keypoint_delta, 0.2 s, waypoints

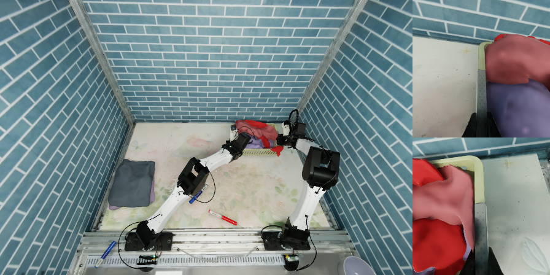R 471 818 674, -9 72 69, 99 11 1, 12. L 187 809 658, 9 50 86, 98 -20 1, 13. Camera 895, 1 77 64, 100 -2 0

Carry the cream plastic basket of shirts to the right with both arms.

R499501499513505496488502496 L500501500487506498513501499
